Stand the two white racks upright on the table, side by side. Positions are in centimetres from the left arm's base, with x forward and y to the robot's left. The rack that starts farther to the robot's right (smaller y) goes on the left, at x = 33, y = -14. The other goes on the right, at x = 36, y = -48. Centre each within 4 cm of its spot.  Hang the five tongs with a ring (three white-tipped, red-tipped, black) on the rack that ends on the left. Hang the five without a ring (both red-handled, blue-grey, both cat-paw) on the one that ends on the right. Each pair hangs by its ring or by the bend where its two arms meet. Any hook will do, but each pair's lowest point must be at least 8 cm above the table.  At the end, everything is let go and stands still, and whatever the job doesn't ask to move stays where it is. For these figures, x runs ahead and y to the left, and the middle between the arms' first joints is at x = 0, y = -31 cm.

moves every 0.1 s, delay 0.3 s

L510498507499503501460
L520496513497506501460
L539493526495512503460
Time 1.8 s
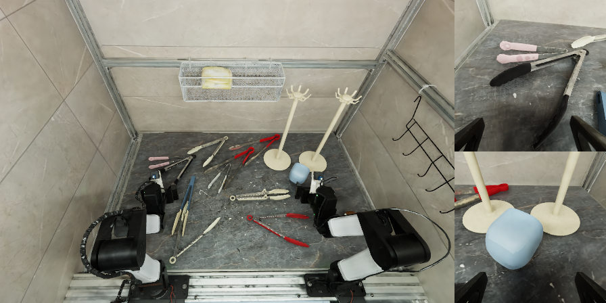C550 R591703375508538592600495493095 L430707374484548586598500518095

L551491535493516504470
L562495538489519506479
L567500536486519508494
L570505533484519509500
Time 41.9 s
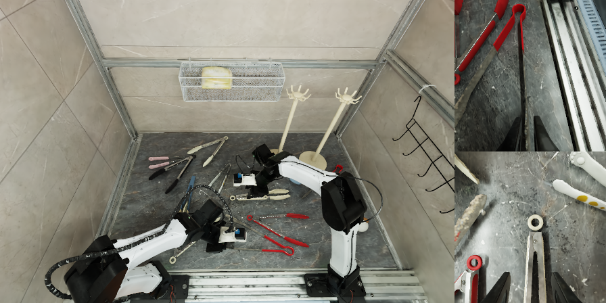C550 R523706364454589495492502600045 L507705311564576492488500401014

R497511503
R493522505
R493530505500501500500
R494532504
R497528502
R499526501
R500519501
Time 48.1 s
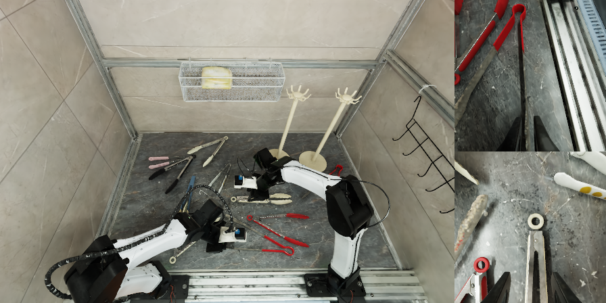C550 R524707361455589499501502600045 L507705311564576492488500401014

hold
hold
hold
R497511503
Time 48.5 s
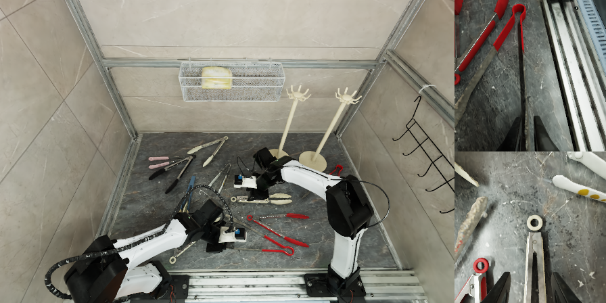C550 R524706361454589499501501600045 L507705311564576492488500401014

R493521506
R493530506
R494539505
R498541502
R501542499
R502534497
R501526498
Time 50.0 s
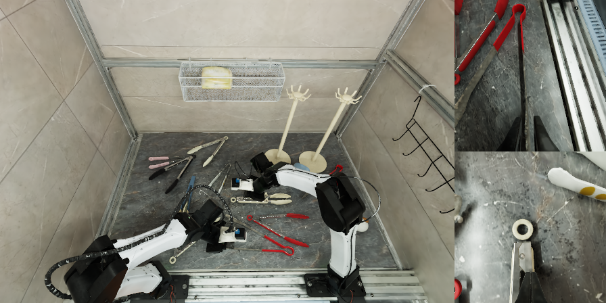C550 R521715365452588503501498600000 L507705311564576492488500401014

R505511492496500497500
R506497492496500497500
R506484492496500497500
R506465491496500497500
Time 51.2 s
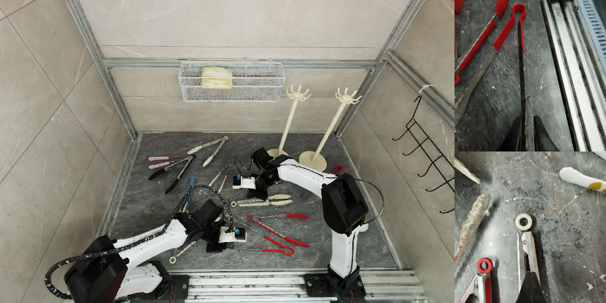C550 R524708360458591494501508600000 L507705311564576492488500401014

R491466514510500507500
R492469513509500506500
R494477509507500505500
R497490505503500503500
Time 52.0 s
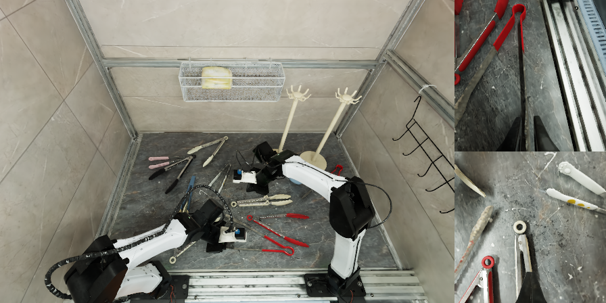C550 R522698362454589500501501600000 L507705311564576492488500401014

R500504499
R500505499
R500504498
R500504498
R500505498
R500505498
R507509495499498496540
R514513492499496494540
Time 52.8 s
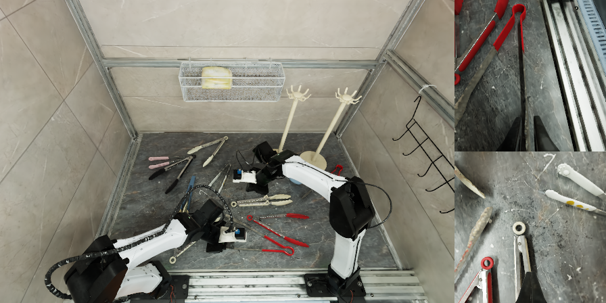C550 R522698363454589500501500600000 L507705311564576492488500401014

R522518490500494490535
R529520488501492488510
R529517491502493488506
R527512493502494489500
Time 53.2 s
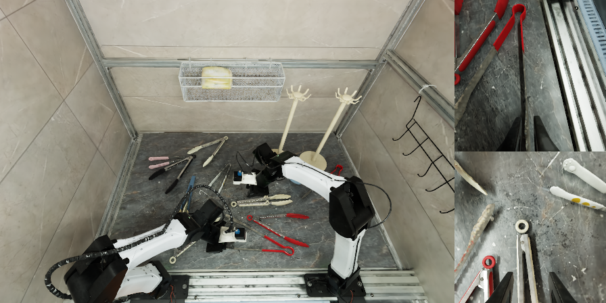C550 R523701361455589498499502600041 L507705311564576492488500401014

R518503497503496492500
R513498500503497494500
R510496500503498496500
R509495500502499497500
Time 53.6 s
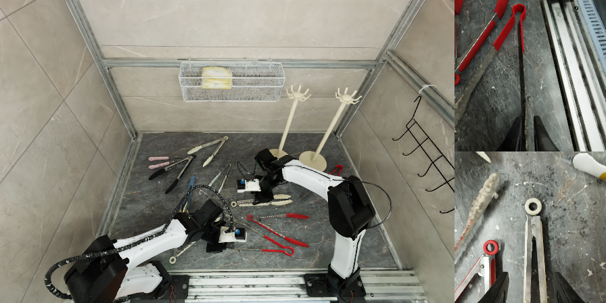C550 R529707358463593494493503600048 L507705311564576492488500401014

R508495501502499497500
R508495501502500497500
R506495501502500497500
R504494501
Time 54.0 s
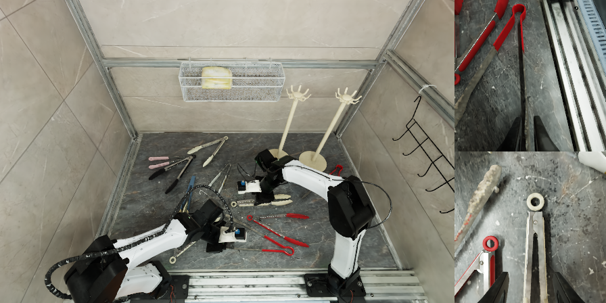C550 R530708357465593494492503600048 L507705311564576492488500401014

R502494501
R500495501
R499497501
R499499501
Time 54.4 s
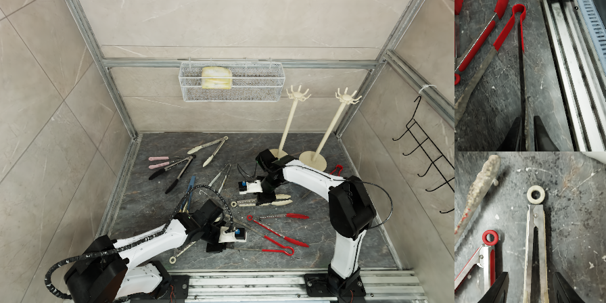C550 R532707357468594495491502600048 L507705311564576492488500401014

R498499501
R498499501
R498499501
R498499501
R499499501
R498499501
hold
R499499501
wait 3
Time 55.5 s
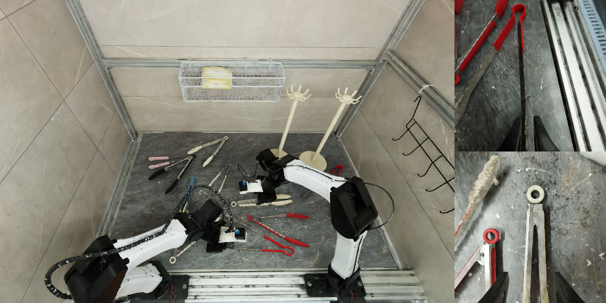C550 R532706357468595496491501600048 L507705311564576492488500401014

R498511503
R497522505
R497530505
R499539502
R501543497497500499500
R502541496497500499500
R502530497
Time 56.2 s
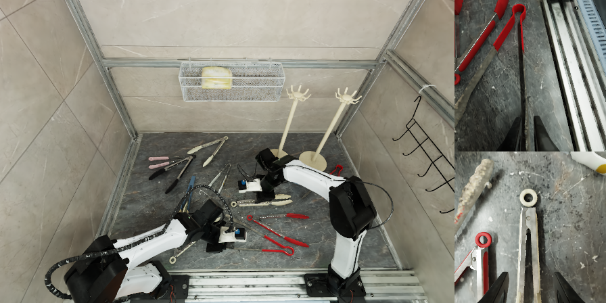C550 R531708360466594499491498600049 L507705311564576492488500401014

R501522498
R501516497
R502516495497500499500
R503517493496500498460
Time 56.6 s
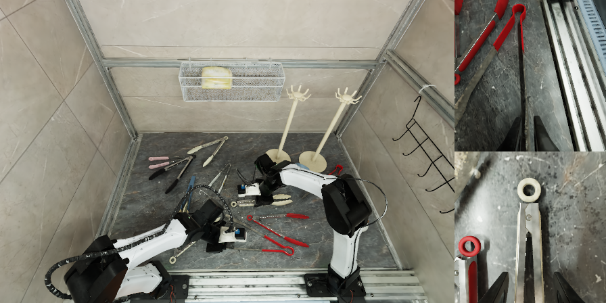C550 R531715360466594498491499600049 L507705311564576492488500401014

R504517493496500498460
R504515493496500498470
R504514493496500498476
R504514492495500498476
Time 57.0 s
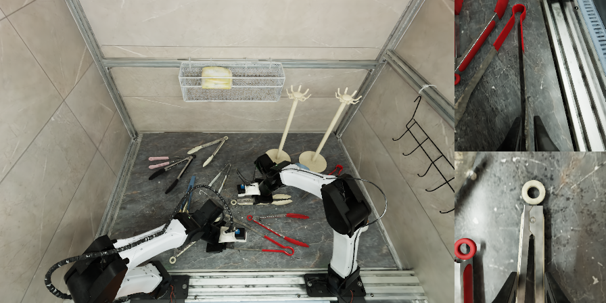C550 R530716360466594499491497600027 L507705311564576492488500401014

R504514492495500498476
R504514492495500498490
R504514492496500498490
R504514492496500498490
R504514492496500498490
R504514492496500498490
R504514492496500497490
R504514492496500497490
R505514492496500497490
R505514493496501497490
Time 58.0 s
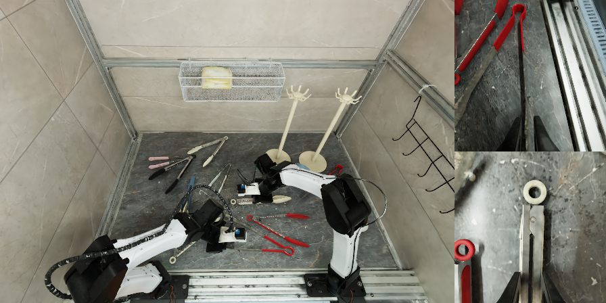C550 R530716361465594500491497600024 L507705311564576492488500401014

R505514493496501497490
R505514492496500497490
R505514493496501497490
R505514492496501497490
R505502492496501497490
R506489492496501497490
R506470493496501497490
R506451492496501497490
R504445495
R502444499
R502455498503500501490
R502465499503500501490
R501472501504500502490
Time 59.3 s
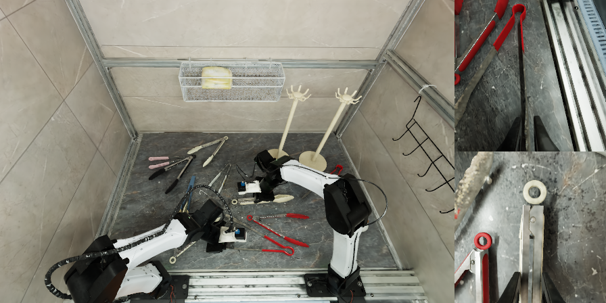C550 R531710358468595494491504600024 L507705311564576492488500401014

R499474503505500502490
R498474505506500503490
R498474505506500503490
R498476505506500503490
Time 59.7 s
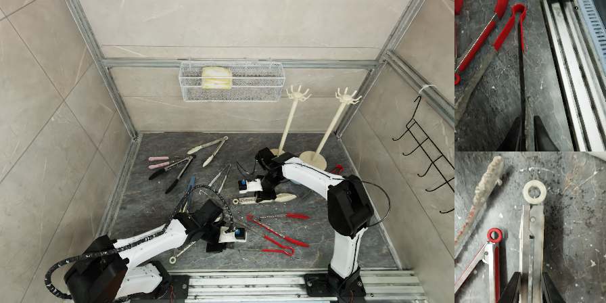C550 R532706357469595492492506599024 L507705311564576492488500401014

R498482505504500502490
R500493503
hold
R502505499
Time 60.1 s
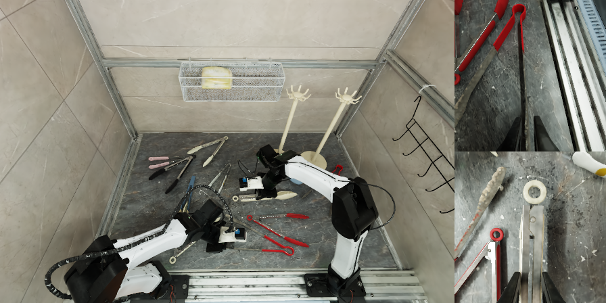C550 R532700358467594496491502600024 L507705311564576492488500401014

R501505500
R501505500
R501505500
R501505500
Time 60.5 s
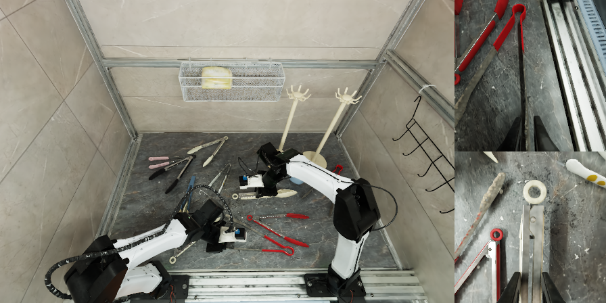C550 R532698358466594497492501600024 L507705311564576492488500401014

R501504500
R500504500
R500504499
R500504499
R500504499
R500503499
R500502499
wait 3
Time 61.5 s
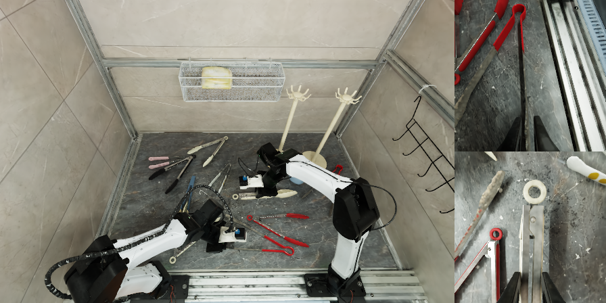C550 R532699358467594496492501600024 L507705311564576492488500401014

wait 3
R508495494500502499490
R516490488501504499490
R527481480501507499490
R533468478504510501490
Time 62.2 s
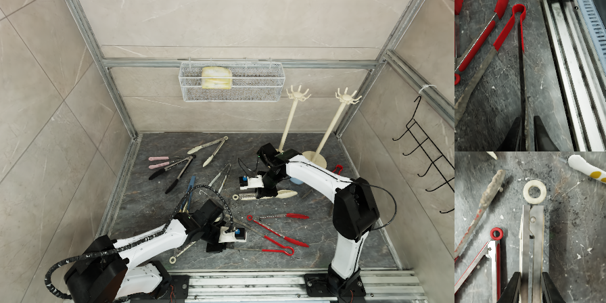C550 R532700358467594496492502600024 L507705311564576492488500401014

R537463476505512502490
R539468473504513502490
R540481469501513501490
R540490467499514501490
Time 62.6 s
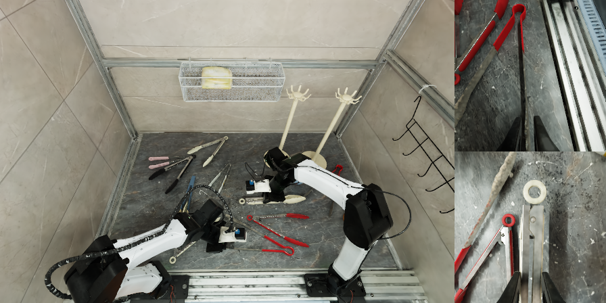C550 R540697352468595497497502600024 L507705311564576492488500401014

R539496466498514502490
R538499466499514503490
R536503467499514503490
R533507467499514504490
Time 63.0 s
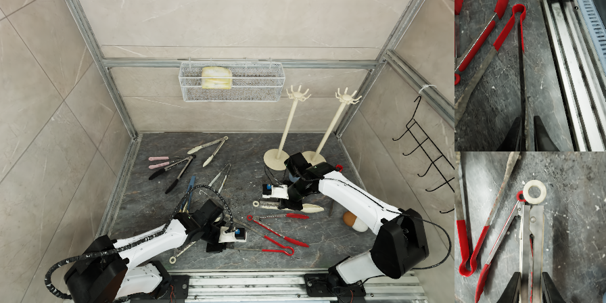C550 R553693342467594503510500600024 L507705311564576492488500401014

R531513471500512503490
R529517475500511502490
R522516484501507501490
R516513491502503501490
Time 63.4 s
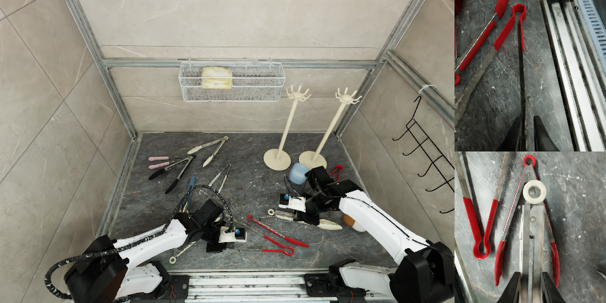C550 R567696332468594507525501597024 L507705311564576492488500401014

R507505499503500501490
R502499502503499501490
R498495503504499502490
R498495503503499502490
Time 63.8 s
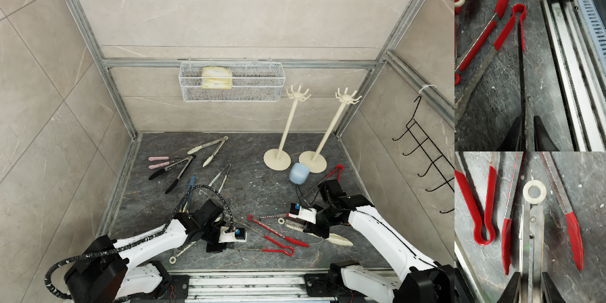C550 R575703325470595507534504594024 L507705311564576492488500401014

R498495502503500502490
R498496501
R498496501
R498497501
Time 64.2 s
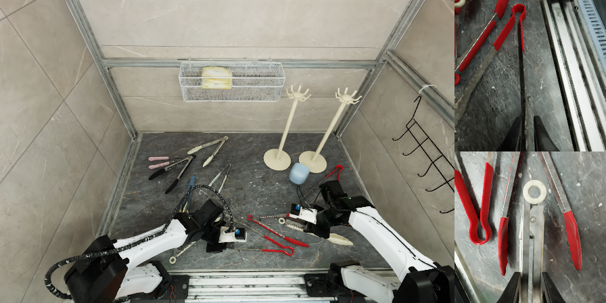C550 R576703325470595509533502594024 L507705311564576492488500401014

hold
hold
hold
hold
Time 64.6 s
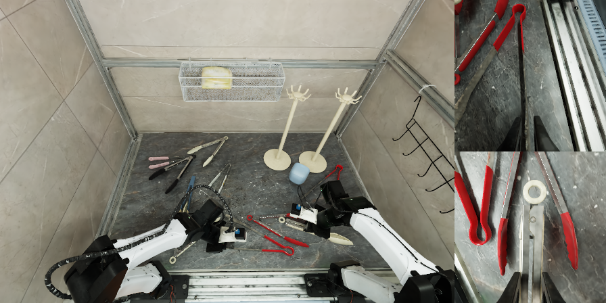C550 R575702326469594511533500594024 L507705311564576492488500401014

hold
hold
R499511502
R498522505
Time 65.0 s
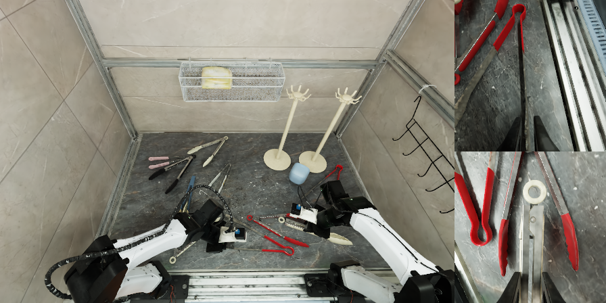C550 R575702326468594511533501594024 L507705311564576492488500401014

R498531505
R497532507
R497526508
R498521509
R498513508
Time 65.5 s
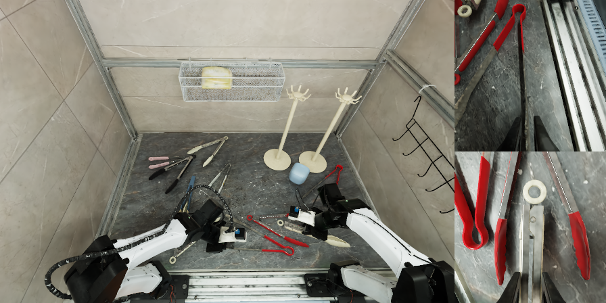C550 R575709325468595508533503594024 L507705311564576492488500401014

R498506506
R498502504501500500514
R499502502
R499502500500500499496
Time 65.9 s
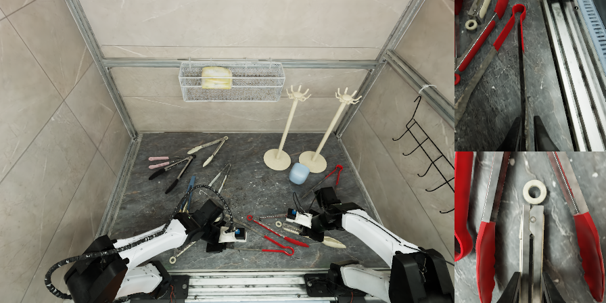C550 R575715327468594510533502594024 L507705311564576492488500401014

R499502499499500499487
R499501499499500499493
R500502498
R501502499
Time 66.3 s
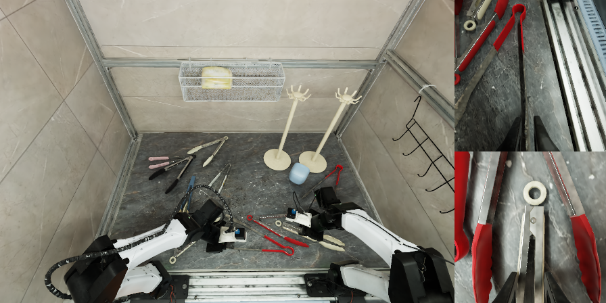C550 R575715328468594511533500594027 L507705311564576492488500401014

R501502499
R502502499499500499511
R502502499499500499511
R502501499500500499506
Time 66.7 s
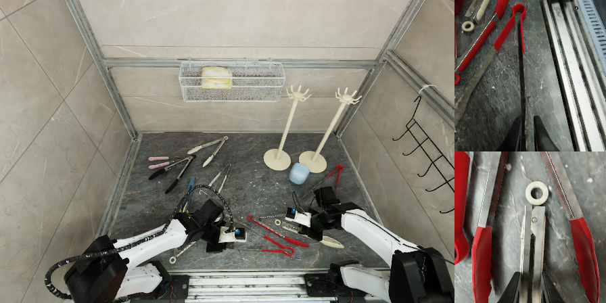C550 R574715328468594511533500594024 L507705311564576492488500401014

hold
hold
hold
R500499500501500500511
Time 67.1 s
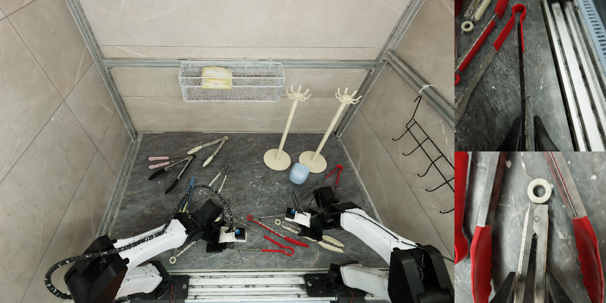C550 R574716328468594510534501594033 L507705311564576492488500401014

R500500499500500500511
R500500499500500500507
hold
hold
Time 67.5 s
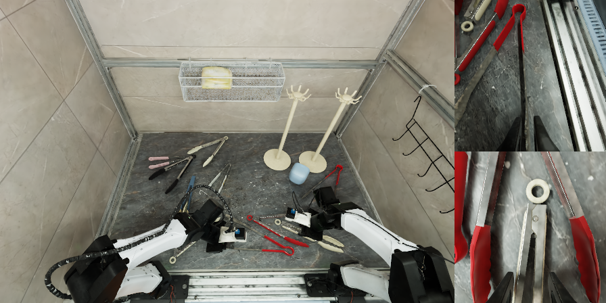C550 R575715328469594511534500594041 L507705311564576492488500401014

hold
R500491499
R500481500
R501468498
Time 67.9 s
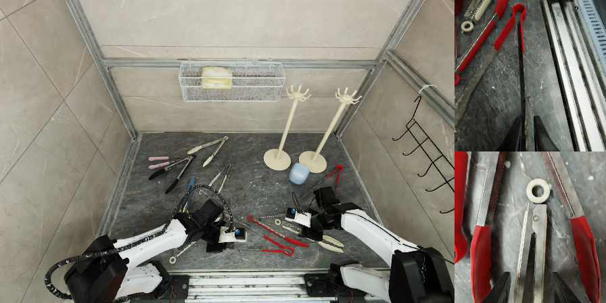C550 R575715328468594511534500594044 L507705311564576492488500401014

R501458500
R502462497
R503470493
R503484492496500500500
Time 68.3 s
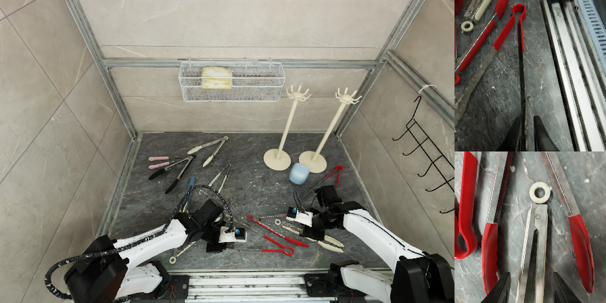C550 R575710327468594512534500594045 L507705311564576492488500401014

R502490494
R501494499
R501494502
R500494504
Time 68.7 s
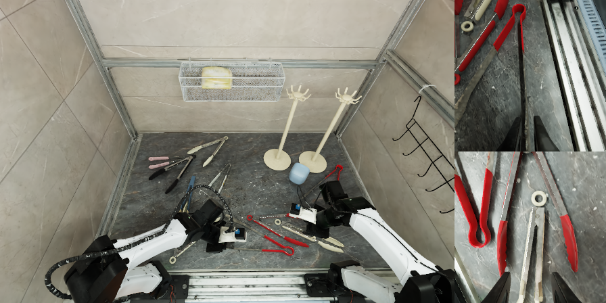C550 R575702326468594511533500594045 L507705311564576492488500401014

R500493505
R499494505
R499497503
hold
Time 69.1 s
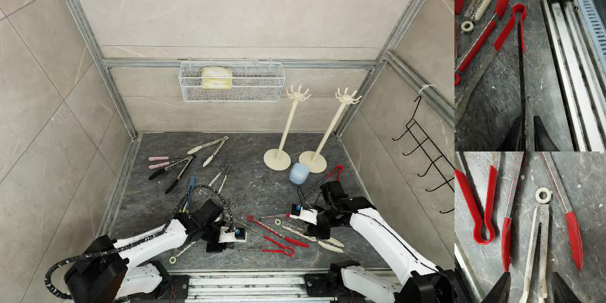C550 R575702325469595509533502594045 L507705311564576492488500401014

hold
hold
hold
hold
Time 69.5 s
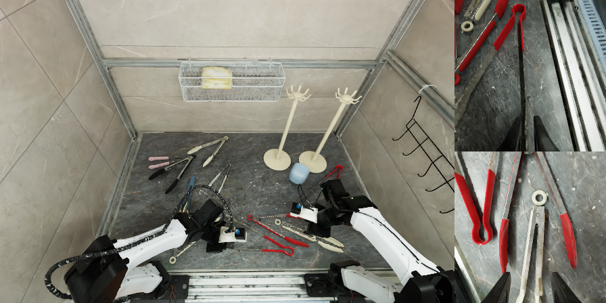C550 R575701326469594510533501594045 L507705311564576492488500401014

R501498509504504501511 L500497511500496500508
R503496519507508501511 L500493523499491501508
R508491536513517502506 L499491545498483504500
R511487551518523502500 L498489562498476506500
R516482565523530503500 L494494576497471509500
R520477574526534504500 L489500581496468511500
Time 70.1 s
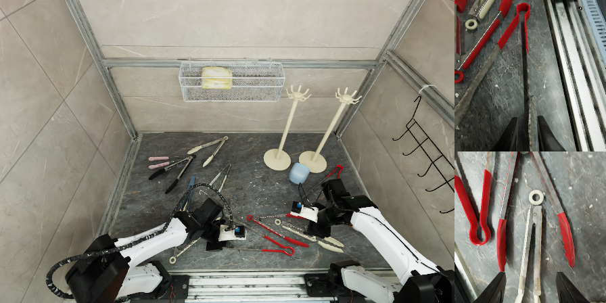C550 R576701328468594513537499593055 L507705314564577494492499400021

R524473579529537505500 L485504584495467511500
R527471581530538506500 L483505584496466511500
R529468581531538507500 L482504584496466510500
R531467580531538509500 L482503584497466509500
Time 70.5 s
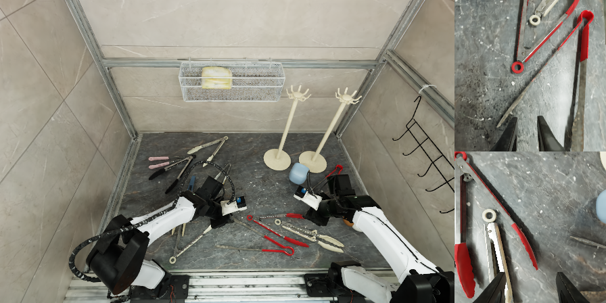C550 R580697343472588537560486579055 L506703338558581509520497402021

R534465577532538510500 L480503584497466507500
R535462575534538511500 L477504583498465506500
R537458572536538512500 L477507574498468506500
R538455570537538513500 L478509565498470505500
